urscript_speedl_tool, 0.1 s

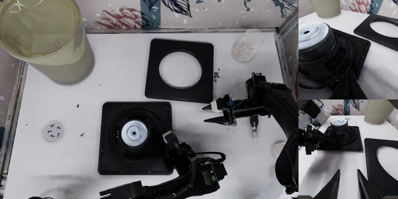R 196 751 187, -88 48 -5, -6 1 100, 41. L 55 794 96, -41 55 73, 87 1 49, 7. Camera 848, -1 95 31, 100 1 0

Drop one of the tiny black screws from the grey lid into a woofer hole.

speedl(in_tool([0.000, 0.000, 0.000, 0.00, 0.00, 0.00]), a=5) # right
rq_move(146) # right
speedl(in_tool([0.000, 0.000, 0.000, 0.00, 0.00, 0.00]), a=5) # left
rq_move(255) # left
